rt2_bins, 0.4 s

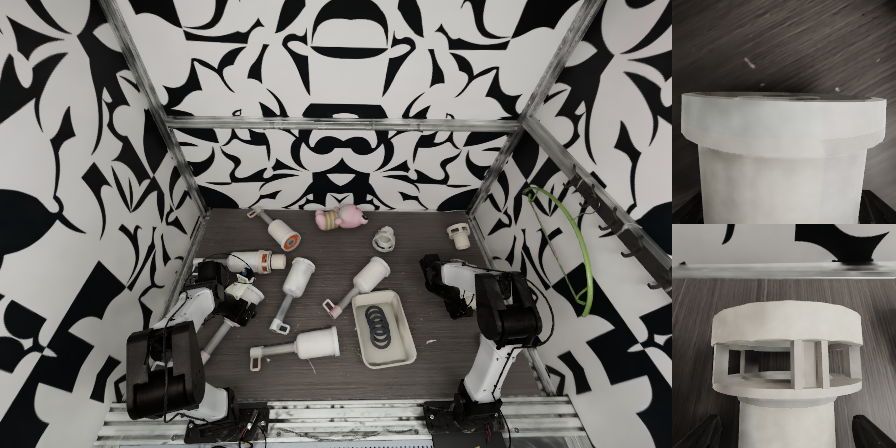R 311 -410 31, -1 -75 -66, -100 1 1, 80. L 300 320 38, 29 -21 -93, -49 -87 4, 87. Camera -91 66 900, 65 -5 -76, -3 -100 4

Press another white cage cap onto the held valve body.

0 128 128 128 128 128 128 22 128 128 127 129 128 127 0
